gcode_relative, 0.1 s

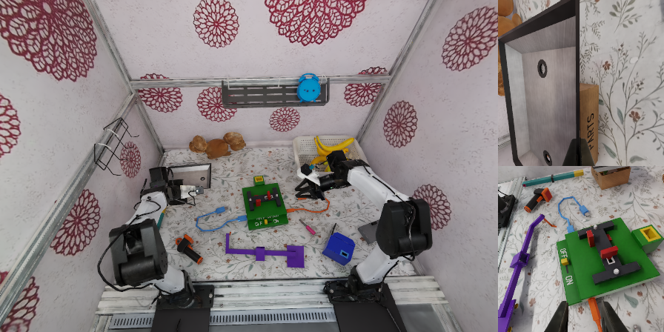R 322 -133 183, 3 83 -55, 98 -13 -14, 28. L 389 344 120, 61 -20 -77, -79 -6 -61, 2. Camera -121 67 881, 64 -1 -77, -3 -100 -2

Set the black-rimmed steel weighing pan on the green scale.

T1 G91 G1 X-0.6 Y7.0 Z16.4 A0.3 B3.0 C-4.7 S27.9
T2 G91 G1 X-9.8 Y-18.9 Z8.2 A0.0 B0.0 C0.0 S0.0
